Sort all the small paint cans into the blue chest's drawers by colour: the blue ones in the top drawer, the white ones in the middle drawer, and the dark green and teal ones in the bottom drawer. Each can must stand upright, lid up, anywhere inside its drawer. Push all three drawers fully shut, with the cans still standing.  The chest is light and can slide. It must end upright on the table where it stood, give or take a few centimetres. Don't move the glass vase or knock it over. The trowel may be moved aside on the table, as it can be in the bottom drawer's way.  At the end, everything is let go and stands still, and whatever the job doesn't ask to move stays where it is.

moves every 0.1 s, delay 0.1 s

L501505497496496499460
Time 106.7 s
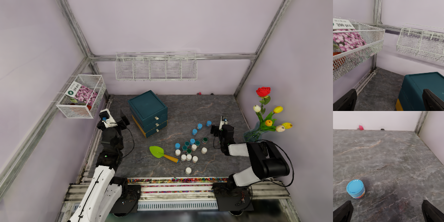C551 R601703383520541589598489483089 L435642360467499594594486532090

L502511494492492499460
L518519491487491498462
L529522489484490497483
L545527489481491496491
L549533489479490496500
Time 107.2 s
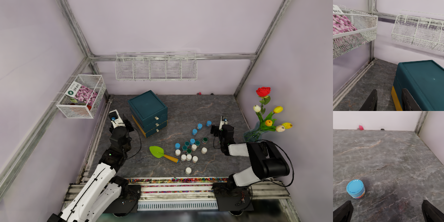C551 R601703383520541589598489483089 L446648359469512594594488533034

L551540491478489497500
L549545493478488498500
L545546496482485498500
L543546498486482498500
L540544501492480499500
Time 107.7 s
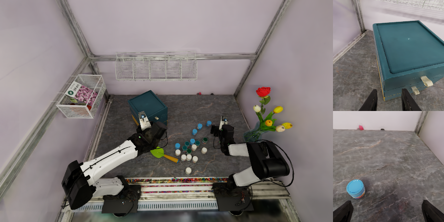C551 R601703383520541589598489483089 L476666360467542585592496538034

L539545504496478500500
L532540506499481502500
L527532507500484504500
L516519506501489505500
L510509506502493505500
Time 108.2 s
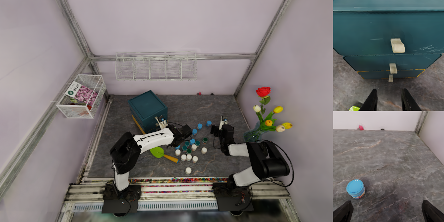C551 R601703383520541589598489483089 L496687364453551572583498556034

L501501502501497506500
L496497499501499507500
L494495498501500507500
L494495498500500507500
L494495498500500507500
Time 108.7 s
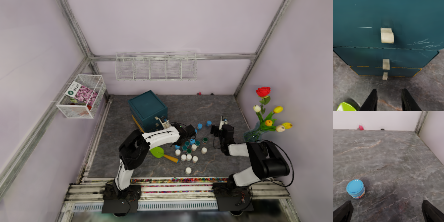C551 R601703383520541589598489483089 L499689366450551570580496560034

L494495498500500508500
L495495499501500507500
L497497500501500505500
L498498500500500504500
hold
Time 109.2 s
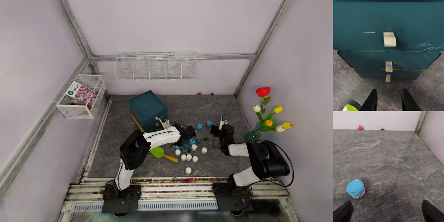C551 R601703383520541589598489483089 L497688365448548570580500560034

hold
hold
hold
L501506508501502498500
L502510517502503497500
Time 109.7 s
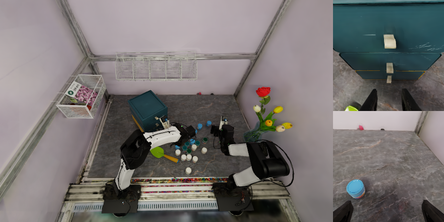C551 R601703383520541589598489483089 L497688366447547570580502560034

L493516526501503497500
L484518532501502498500
L479513529501500498500
L482504523501500497500
L493496513502501496500
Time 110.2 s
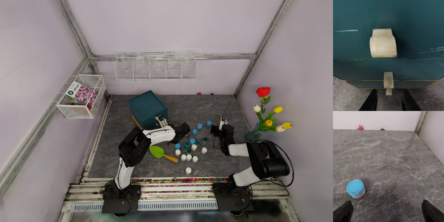C551 R601703383520541589598489483089 L491696373446547570580505559034

L497493506502501496500
L500492502502501496500
L499493501501501496500
L499493501501500496500
L499493500501500496500
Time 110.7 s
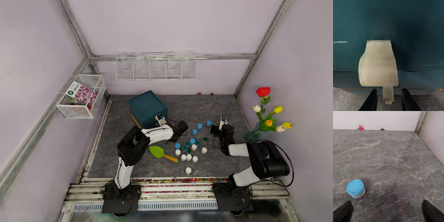C551 R601703383520541589598489483089 L490696376446547570580505559034

L499493500501500496500
L499494500501500496500
L500497500501501497475
L501501500500501498475
L501504500499501499487
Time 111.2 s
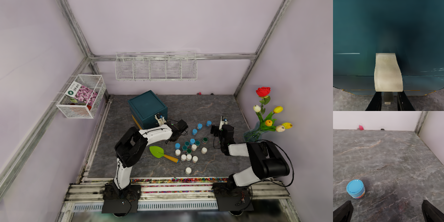C551 R601703383520541589598489483089 L490693376447546571581501559018

L501504500
L501504500
L501504500
L502506491496499499506
L503508483493498498500
L511508468489497495500
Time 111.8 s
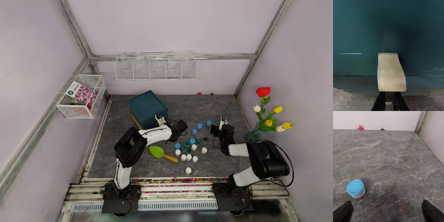C551 R601703383520541589598489483089 L490693375448547571581501559013

L517509455485496494500
L524509445483497494500
L527509442483497494500
L528509443483497494500
L529509444483497494500
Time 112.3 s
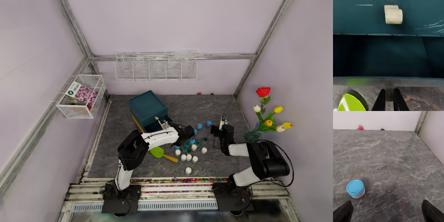C551 R601703383520541589598489483089 L500694361454561565581498559013

L528508449484497495500
L528507453486498496500
L522507465490499497500
L518506475493500499500
L511506486496499500500
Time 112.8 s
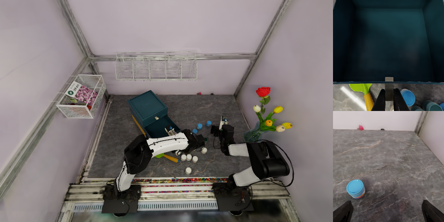C551 R601703383520541589598489483089 L512694346461573556581499559013

L506506491497499501500
L504506495
L504506495
L504506495
L504506495
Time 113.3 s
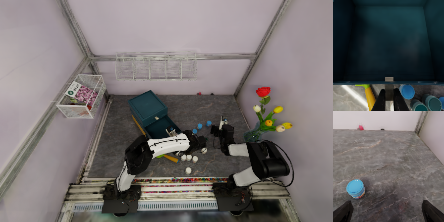C551 R601703383520541589598489483089 L513694344461574554581499559013

L503505496
L502505497
L501505498
L501505499
L501505499
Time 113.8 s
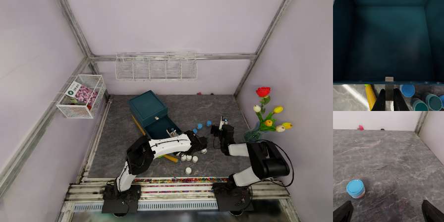C551 R601703383520541589598489483089 L514694343460574554580500559013

L501504500
L501504500
R499492500 L500504500499500501521
R499484500 L500504500499500500521
R497462500500498502500 L502498496501500501513
R495441501500497503500 L501488494502499501500
R492433493492495504500 L504482489503500501500
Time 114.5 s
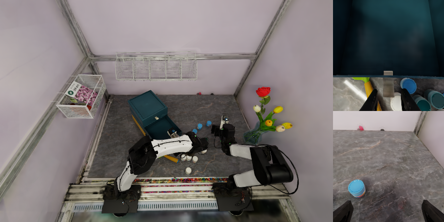C551 R601697382519541589598490484089 L516697341461576551580501559033

R491442482481494504500 L506480486504501503500
R490450473473492504500 L510482480506507504521
R490455467469491505500 L515485477509512506521
R492455460467490506500 L525491469514521507511
R492450455467490506500 L534495464518528507500
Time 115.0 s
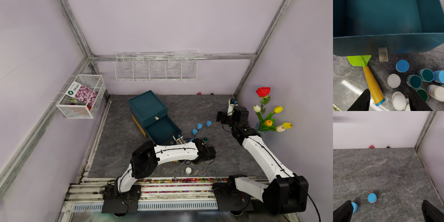C551 R598662381510549587599493492089 L524694332467576557586499551053

R493451447468491505500 L536504463520531506500
R492457442468492504500 L535511466520532505500
R493470441470493503500 L527512476518527503500
R494475445474495502500 L522511483516523502500
R495486458480496501500 L513505493513515501500
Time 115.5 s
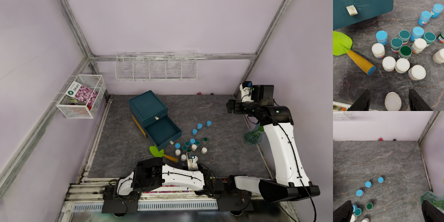C551 R596631367500568573600498501089 L538702312491564576599500512053

R497492470485497501500 L506502498511510502500
R497502479489497501500 L502496504509505501500
R498506486492498500500 L500493507508503502500
R498506490494498500500 L499491509508502501500
R499503494497499500500 L498490509507502501500
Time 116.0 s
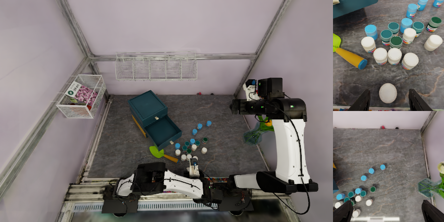C551 R596628360499575566600499503089 L540705310497562579600500504053

R499501497 L497490509507501501500
R499500498 L497490509507501502500
R499500498 L497490508506501501500
L497492507505501501500
L497494504503500501500
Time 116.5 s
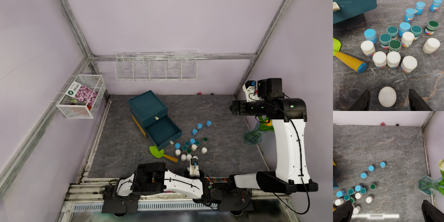C551 R596629359499577564600499503089 L540704311497558581600501503053

L499494502
L500495501
L500496500
L501496500
L501496500
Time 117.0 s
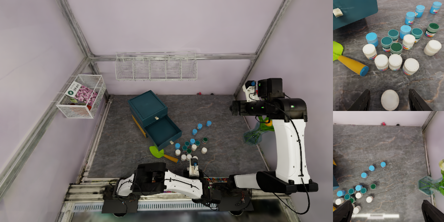C551 R595629359498577564600499504089 L539704312497556583600502502053

L501497500
L502497499
L502497499
L502497499
hold
hold
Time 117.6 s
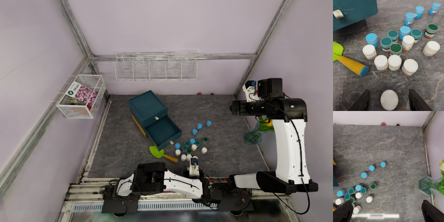C551 R595629359498577564600499504089 L539703312497556583600502502053

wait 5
L501507499499500499500
L503512499499500498500
L503521499
L502530499
L499537498
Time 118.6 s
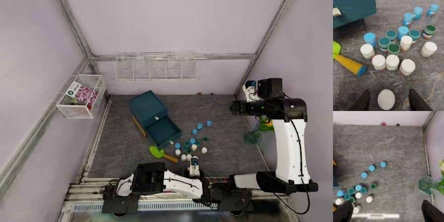C551 R595629359498577564600499504089 L540703311499556583600498503053

L499541498
L498541498500500503500
L496537499500500504500
L496529499500500504500
L495522500500500504500
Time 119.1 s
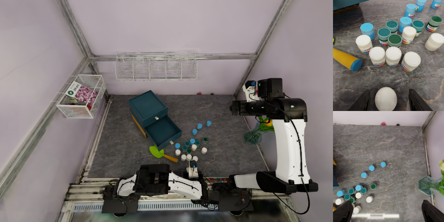C551 R595629359498577564600499504089 L540712311499556583600498503053

L496518500500500503500
L495518500500500504500
L495518499500500504500
L495518500500500504500
L495516500500500504500
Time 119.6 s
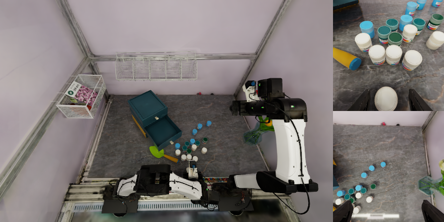C551 R595629359498577564600499504089 L540714311498556583600499503053

L497510500
L500503499500500500472
L501500499500500499472
L500500500500500500484
L500499500500500500494
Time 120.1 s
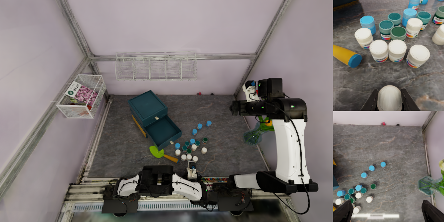C551 R595629359498577564600499504089 L539716311497556583600501503032

L500499500500500500494
L500499500500500500494
L500493500500500500504
L500486500
L499470502
L498453504
L491434517501497500500
L483420529502494500500
L472418543502491502500
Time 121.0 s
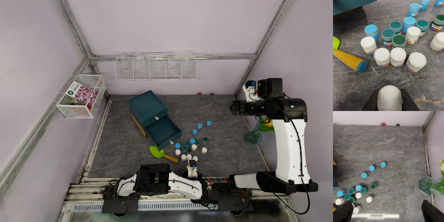C551 R595628359498577564600499504089 L538708313495557582600502504032

L466422550502490504500
L464428553502489505500
L465431554502489505500
L466437558502488503500
L466442561501487502500
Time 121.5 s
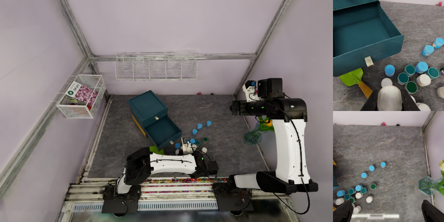C551 R595628359498577564600499504089 L527684333480557580597502523032

L464459565502486500500
L463475567502485498500
L460497564502485499500
L463508562502485498500
L470514552502488498500
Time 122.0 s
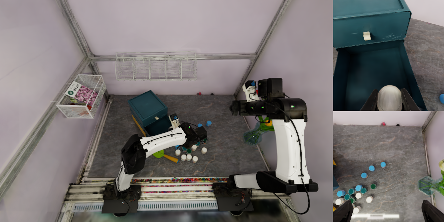C551 R595628359498577564600499504089 L511676360461557572588501547032

L475521543500490500500
L483519529499494501500
L489514520499496501500
L496506510
L500501505
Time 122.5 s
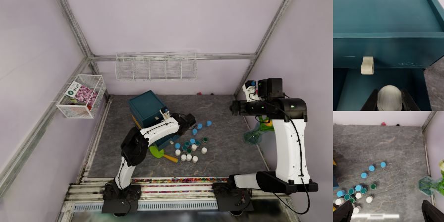C551 R595628359498577564600499504089 L499683374451557566580501559032

L502499502
L502499502
L502499501
L501499501
hold
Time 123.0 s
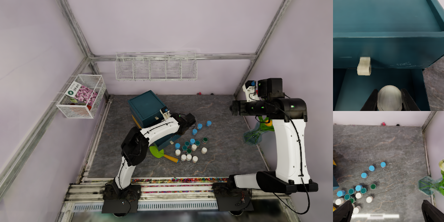C551 R595628359498577564600499504089 L500683375451557566581501559032

hold
hold
hold
L499504505501500499500
L499509509502500498500
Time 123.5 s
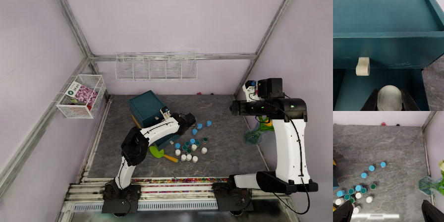C551 R595628359498577564600499504089 L500683375451557566581501558032

L498516510502500498500
L496518511502500498500
L496519510
L497518510
L498515509502500498500
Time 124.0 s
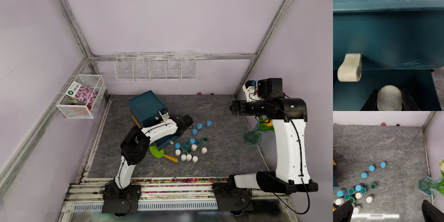C551 R595628359498577564600499504089 L498691377451557566581502558032

L498513507501499499500
L499509505
L498506503
L498503501
L498501501
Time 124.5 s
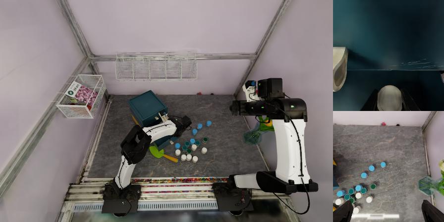C551 R595628359498577564600499504089 L497695378451557566581501558032

hold
L499499502
L499499502
hold
L499499501500500500517
L500499501500500500517
L500499501500500500511
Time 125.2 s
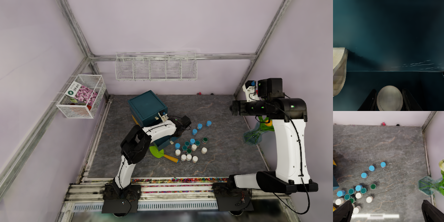C551 R595628359498577564600499504089 L497695378451557566581501559042

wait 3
L502492498
L503486495501499499500
L506473491
L508464488500500499500
L512464484498503500500
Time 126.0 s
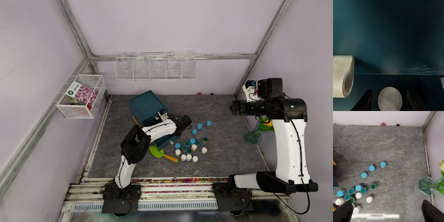C551 R595628359498577564600499504089 L497692378450557566580501560047

L513470480495507501500
L521471470491515499495
L530467462488522497495
L549464453485532493500
L562467447482538491500
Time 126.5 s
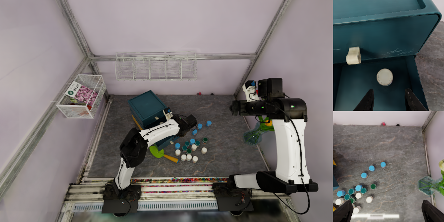C551 R595628359498577564600499504089 L506683371461562568588505546043

L573485449478542491500
L579502452475543493500
L580519459476543495500
L582531464477542497500
L575548472481539499500
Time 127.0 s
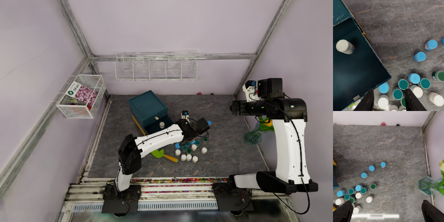C551 R595628359498577564600499504089 L532679354499581559600502498043

L568556478485535499500
L550553484490527499500
L538548488493520498500
L523537490496513499500
L513530491497508499500
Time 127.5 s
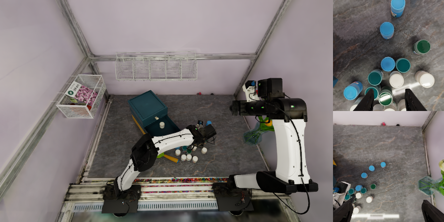C551 R595628359498577564600499504089 L550700349513590542594503465043

L510517493498504499500
L509509494499503498500
L510504495499502497500
L509503495499502497500
L508503494499502498500
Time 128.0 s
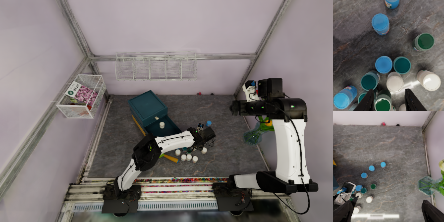C551 R595628359498577564600499504089 L551705349514591540592503461043

L507503494
L506503494
L504503496
L501503498
L500503500
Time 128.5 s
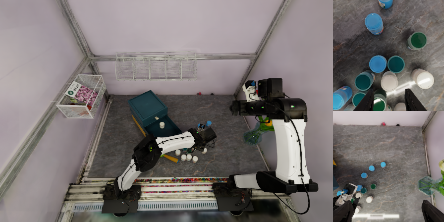C551 R595628359498577564600499504089 L553705347517590539592501460043

L499502500
hold
hold
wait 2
L501503501500500499500
L502507502501500498500
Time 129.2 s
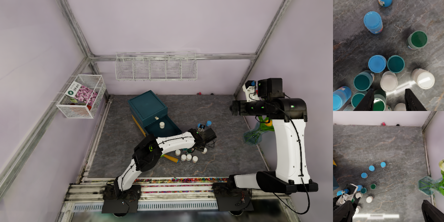C551 R595628359498577564600499504089 L553706347516591539591501460043

L503511502
L503513503
L504513503
L503515503
L502517503
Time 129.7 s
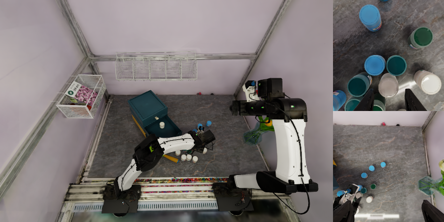C551 R595628359498577564600499504089 L553711347517590539591501459043

L502516503
L501514503500499499500
L501512503
L501507503500499500500
L500504502
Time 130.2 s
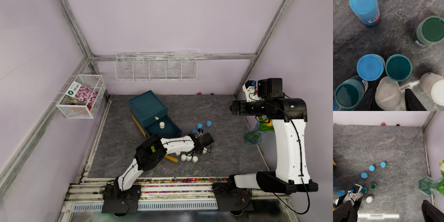C551 R595628359498577564600499504089 L553717347516591539591501459043

L500501503
L500498503
L500498503
L500498503
L500498503
L501498502
L501498501500500499483
L501498501500500499483
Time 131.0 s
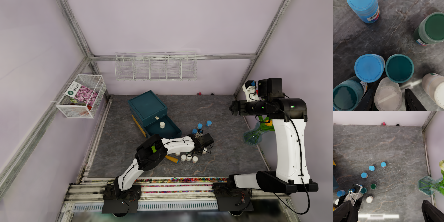C551 R595628359498577564600499504089 L553719347516591539591501459039

L501498501500500499490
L501498500500500500494
L501498500500500500494
L501498500500500500494
L500492500500500500504
L500485500
L499472500
L498461500
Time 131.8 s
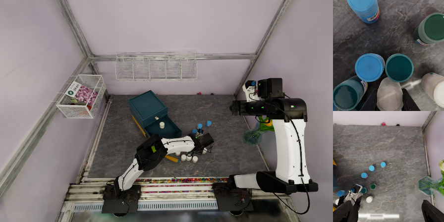C551 R595628359498577564600499504089 L553718347516591538591501459032

L489446497499501501500
L478433494498501502500
L470416495
L466406497499502501500
L458410505499504500500
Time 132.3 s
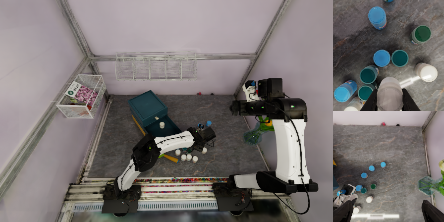C551 R595628359498577564600499504089 L549700346515592537591502459032

L451421510499506501500
L440443522499507501500
L437458532501508500500
L438481539503506499500
L442500541504504498500
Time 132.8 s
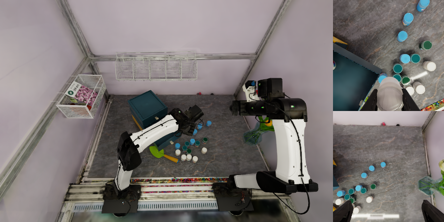C551 R595628359498577564600499504089 L531675357518591537590499457032

L456517533504502498500
L469523529504501497500
L481518518503501497500
L488509510503501497500
L496497505504502496500
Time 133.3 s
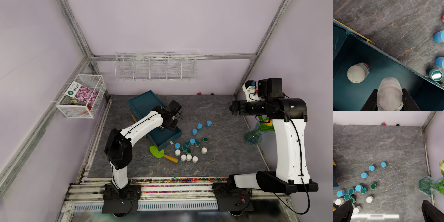C551 R595628359498577564600499504089 L510687369513593535592502461032

L500490502504502496500
L502487501504501496500
L501485501504501496500
L500486500504501497500
L500486500504501497500
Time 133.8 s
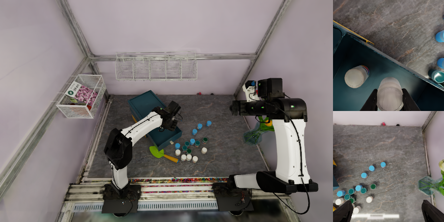C551 R595628359498577564600499504089 L511689369515592536591501460032

L499488500503500497500
L500494500
hold
L500504499
L499504499
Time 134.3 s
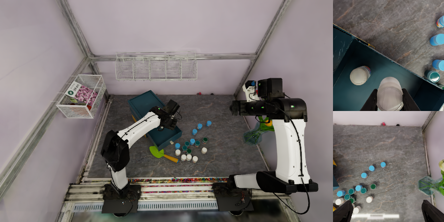C551 R595628359498577564600499504089 L511685370518590539591500459032

L500503500
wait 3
L500503505
L499504510500501500500
L499505514
L500506516
